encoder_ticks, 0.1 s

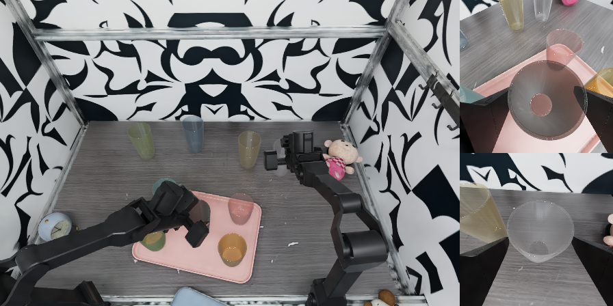R joints 6 98 61 -4 0 0, 469 -259 130, 76 7 -65, 10 -100 0, 85. L joints -47 76 46 -16 0 0, 247 36 129, 47 -52 -72, -74 -67 0, 77. Camera -123 -60 888, 62 0 -79, 0 -100 0
2111,3158,2743,2006,2051,2045,85,1511,2915,2571,1870,2052,2050,77

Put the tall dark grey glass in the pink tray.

2112,3207,2786,2015,2053,2048,86,1510,2914,2572,1869,2052,2050,86
